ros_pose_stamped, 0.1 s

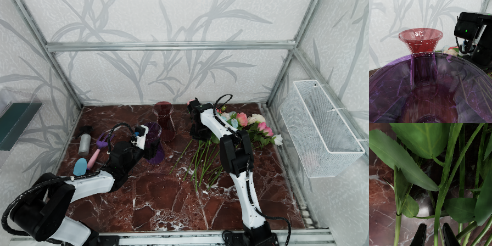R 458 -139 34, 9 -4 -100, -29 -96 1, 23. L 386 89 168, 86 -47 -19, -48 -88 0, 66. Camera -114 -51 882, 63 -1 -78, -2 -100 0
right_pose: {position: {x: 0.4577, y: -0.1387, z: 0.0344}, orientation: {x: 0.988, y: -0.146, z: 0.045, w: 0.011}}
right_gripper: {position: 0.0227}
left_pose: {position: {x: 0.3861, y: 0.0891, z: 0.1678}, orientation: {x: 0.747, y: -0.191, z: 0.616, w: 0.159}}
left_gripper: {position: 0.0662}

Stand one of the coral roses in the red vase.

right_pose: {position: {x: 0.4572, y: -0.1391, z: 0.0269}, orientation: {x: 0.990, y: -0.134, z: 0.044, w: 0.011}}
right_gripper: {position: 0.0000}
left_pose: {position: {x: 0.3822, y: 0.1213, z: 0.1986}, orientation: {x: 0.745, y: -0.164, z: 0.632, w: 0.139}}
left_gripper: {position: 0.0482}
